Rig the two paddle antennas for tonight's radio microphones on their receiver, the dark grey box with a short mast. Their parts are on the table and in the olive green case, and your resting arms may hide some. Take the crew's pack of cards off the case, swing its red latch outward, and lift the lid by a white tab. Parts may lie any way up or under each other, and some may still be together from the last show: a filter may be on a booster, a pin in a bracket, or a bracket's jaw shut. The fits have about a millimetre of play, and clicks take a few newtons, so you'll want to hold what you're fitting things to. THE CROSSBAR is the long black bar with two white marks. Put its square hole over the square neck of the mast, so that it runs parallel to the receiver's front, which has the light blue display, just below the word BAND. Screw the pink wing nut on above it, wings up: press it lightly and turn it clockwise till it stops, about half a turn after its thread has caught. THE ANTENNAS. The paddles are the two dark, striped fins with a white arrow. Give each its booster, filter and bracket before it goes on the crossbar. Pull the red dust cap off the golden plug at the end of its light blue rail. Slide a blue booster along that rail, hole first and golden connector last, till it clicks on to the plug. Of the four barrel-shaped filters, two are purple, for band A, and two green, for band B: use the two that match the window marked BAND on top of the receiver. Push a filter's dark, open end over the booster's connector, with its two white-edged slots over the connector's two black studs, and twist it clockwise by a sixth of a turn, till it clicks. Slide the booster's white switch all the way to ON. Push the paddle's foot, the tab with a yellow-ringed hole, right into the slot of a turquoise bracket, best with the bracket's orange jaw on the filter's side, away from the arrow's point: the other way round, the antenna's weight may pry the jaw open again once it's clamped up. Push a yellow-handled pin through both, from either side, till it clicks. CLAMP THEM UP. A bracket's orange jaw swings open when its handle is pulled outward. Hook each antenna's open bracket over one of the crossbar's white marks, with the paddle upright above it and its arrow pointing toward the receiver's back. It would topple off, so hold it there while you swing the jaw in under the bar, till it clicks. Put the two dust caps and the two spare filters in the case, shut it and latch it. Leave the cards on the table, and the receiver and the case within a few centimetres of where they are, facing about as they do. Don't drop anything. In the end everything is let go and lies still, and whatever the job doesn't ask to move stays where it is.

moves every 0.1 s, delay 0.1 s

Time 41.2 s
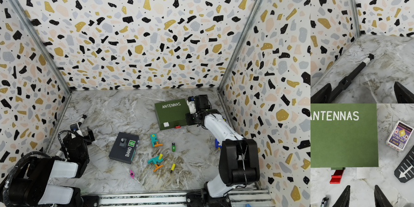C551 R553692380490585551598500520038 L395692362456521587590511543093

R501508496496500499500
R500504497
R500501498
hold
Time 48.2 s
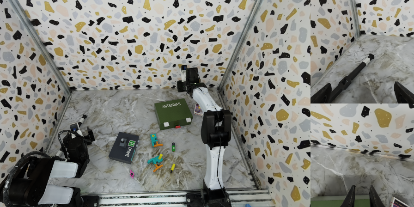C551 R544675435485562577598500520022 L395692362456521587590511543093

R492472519510500502508
R492471518510499502500
R493470517510499502500
R494472516510500502508
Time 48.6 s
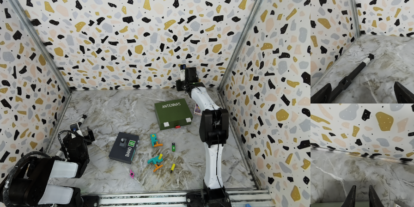C551 R543675439484560579598500520021 L395692362456521587590511543093

R494472514510500502500
R495472512509500502500
R494471510509499502508
R494470509509499502500
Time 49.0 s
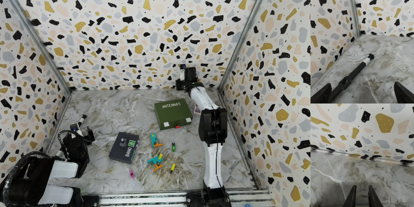C551 R543676441484559579598500520019 L395692362456521587590511543093

R495470508509499502500
R495470507508500501524
R495471507508500501524
R496474506507500501514
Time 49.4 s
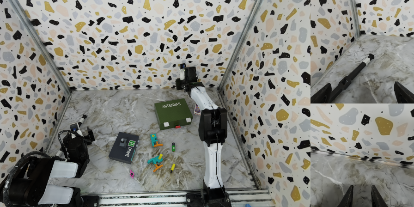C551 R542674442484557581598500520035 L395692362456521587590511543093

R497482504505500501500
R499490501
R500494500
R500495499
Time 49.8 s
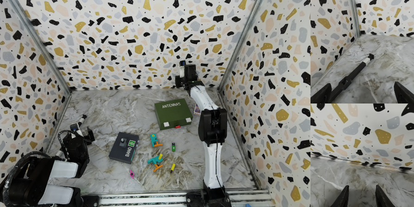C551 R541670443483553583598500520041 L395692362456521587590511543093

R500496499
R500496499
R500496499
R500496499
R500496499
R501496499
R501496499
R501497499
R501497499
R501497499
R501497499
R501497499
R502492491
R504487482
R504486468498500500540
R503488460496500500540
R503496468496500500533
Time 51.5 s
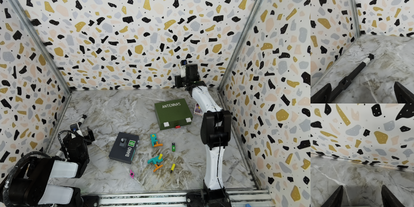C551 R542664437483552584598500520070 L395692362456521587590511543093

R497516470490500499512
R491536470484500499507
R488551466479499498500
R487556462477500498500
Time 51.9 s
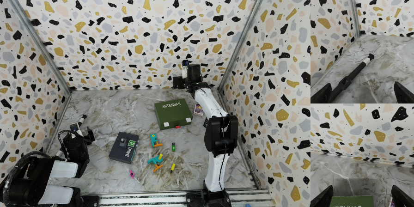C551 R541661428483554582598500520092 L395692362456521587590511543093

R489553460477500497500
R491548460478501497500
R492546459478501496500
R493546457478501495500
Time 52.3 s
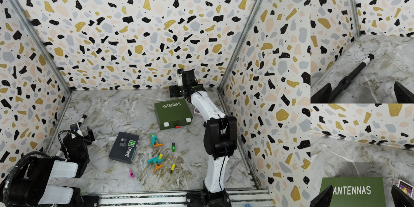C551 R536672418483568571598502521092 L395692362456521587590511543093

R495545457478501495500
R498538465482501496500
R501534468483501496500
R502531470485501496500
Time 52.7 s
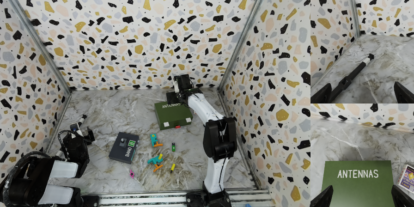C551 R533679409486578561598502521092 L395692362456521587590511543093

R502529470485501496500
R501528471486501496500
R501526475487501496500
R502526477488501496500
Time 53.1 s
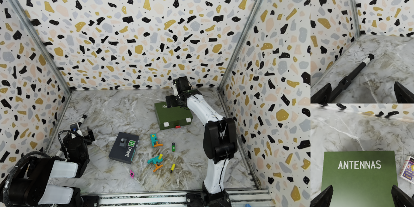C551 R533682404488582556598501520092 L395692362456521587590511543093

R503525478488500497500
R503525478488500497500
R503524478488500497500
R502523478489500497500
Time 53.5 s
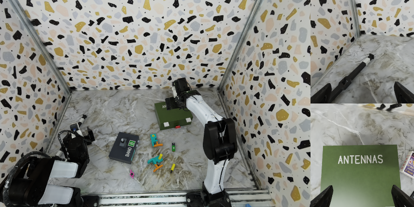C551 R532684401489584553598500520092 L395692362456521587590511543093

R502521481490500497500
R503520483491500497500
R504518486492500498500
R504518486492500498500
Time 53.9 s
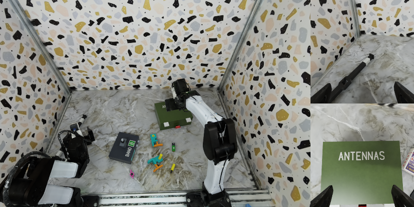C551 R532685399489585551598500520092 L395692362456521587590511543093

R504518486492500498500
R504518487492500498500
R503516488493500498500
R502511492495500499500
R501508496497500499500
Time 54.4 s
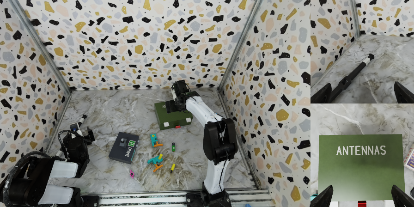C551 R533687397490588547598500520092 L395692362456521587590511543093

R500505499
R500504500
R500503501
R500503501
R500503501
R500503501
R500503501
R500503501
R500503501
R500503501
R500503501
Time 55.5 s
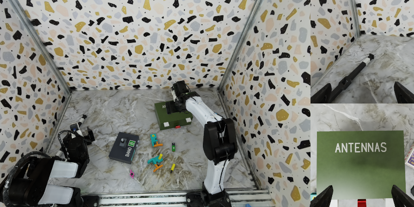C551 R533688396491589545598500520092 L395692362456521587590511543093

R500501501
hold
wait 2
R509498493
R518496485
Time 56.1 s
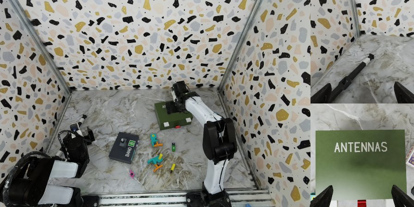C551 R533689396491589545598500520092 L395692362456521587590511543093

R527494475501500501495
R533483472504500502495
R532474475507499503495
R529476476508497503495
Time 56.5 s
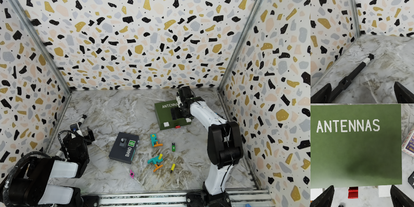C551 R542693387494591541598499518088 L395692362456521587590511543093

R525483478506496503495
R522489479505496503495
R517490483504496503495
R509495492505496503495
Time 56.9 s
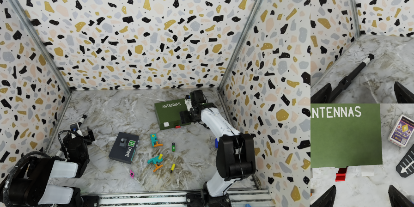C551 R551690379493590543598499517081 L395692362456521587590511543093

R503498500505496503495
R499502504504497503495
R499501505504497502495
R500502505504498502495
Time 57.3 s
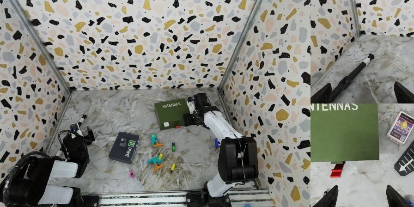C551 R553692378492589544598499519075 L395692362456521587590511543093

R500504505503498502495
R501506504502499502495
R500507505502499502495
R500505504501499503495
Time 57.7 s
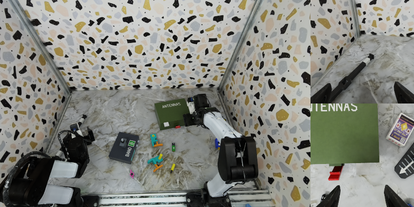C551 R554693379492588546598499519068 L395692362456521587590511543093

R500503503501498503495
R500500502502498502495
R499498502502498502495
R499498501501498502495
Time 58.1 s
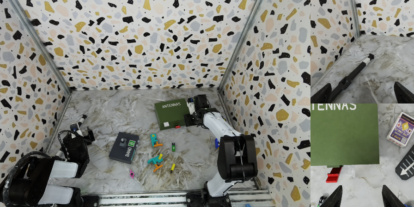C551 R554695379492588546598499519061 L395692362456521587590511543093

R499498501501499502495
R499498501501499502495
R499498501501499501495
R499498500501499501495
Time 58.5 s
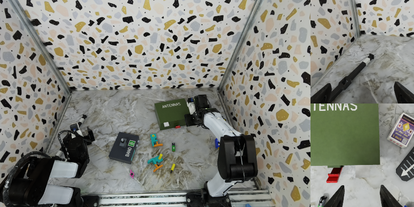C551 R554695380490588546598500520055 L395692362456521587590511543093

R500499500500500501495
R500499499500500500495
R500499499500500500495
R500499499500500500495
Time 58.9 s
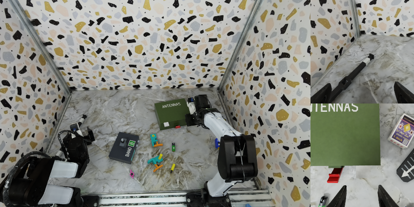C551 R554695380489588547598501521048 L395692362456521587590511543093

R500499499500500500495
hold
hold
hold
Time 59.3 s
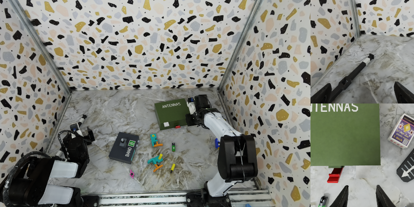C551 R554695380489588546598501521043 L395692362456521587590511543093

hold
R499507504
R498513507
R498516509
R498519511
R497519510
R497517510
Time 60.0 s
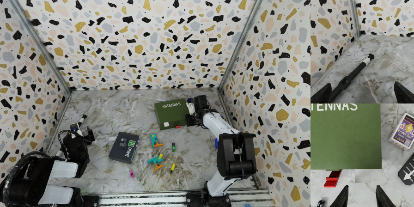C551 R553698381489588547598501521043 L395692362456521587590511543093

R497513508
R498512508
R498513507
R498514507
